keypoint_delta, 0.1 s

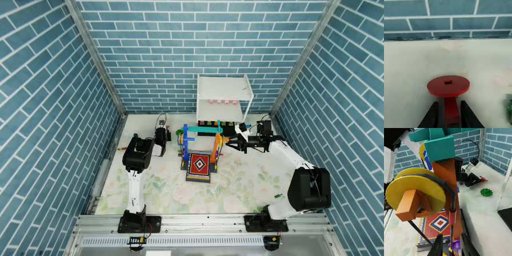R 187 670 453, -96 25 14, 18 14 97, 23. L -184 865 681, -2 39 92, 100 0 2, 28. Camera 892, 0 78 63, 100 0 0

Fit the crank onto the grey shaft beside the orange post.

L500500500472500499528500501
